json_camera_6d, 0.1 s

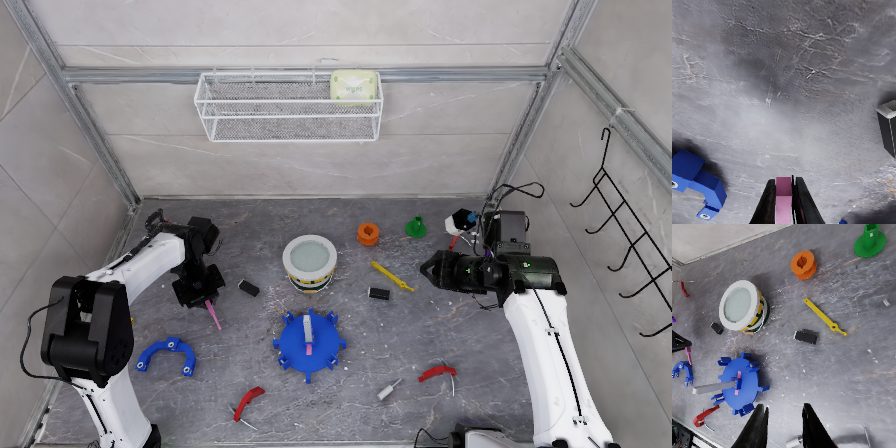R 190 94 756, -44 8 90, 89 21 41, 25. L -309 191 921, -1 67 75, 84 -40 36, 10. Camera 885, 0 -65 -76
{"right": {"position": [0.190, 0.094, 0.756], "rotation": [0.156, -0.974, 0.162, 0.886, 0.211, 0.412], "gripper": 0.025}, "left": {"position": [-0.309, 0.191, 0.921], "rotation": [-0.537, -0.632, 0.559, 0.844, -0.397, 0.362], "gripper": 0.010}}

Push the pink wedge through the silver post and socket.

{"right": {"position": [0.190, 0.094, 0.756], "rotation": [0.156, -0.974, 0.162, 0.887, 0.211, 0.411], "gripper": 0.026}, "left": {"position": [-0.274, 0.158, 0.904], "rotation": [-0.455, -0.683, 0.571, 0.890, -0.344, 0.298], "gripper": 0.000}}
